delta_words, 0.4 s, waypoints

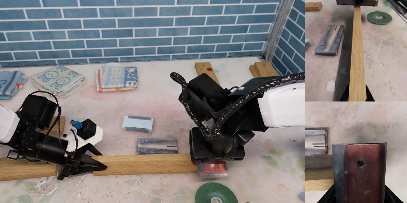R 147 484 370, 3 93 38, 100 -4 2, 62. L -108 521 363, 88 48 4, 5 0 -100, 18. Camera 561, 2 66 75, 100 -3 0

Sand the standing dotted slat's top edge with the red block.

R right 33 up 22 near 1 tipnear 2 ccw 2 tipleft 2 close 40 L right 0 tipaway 0 close 18
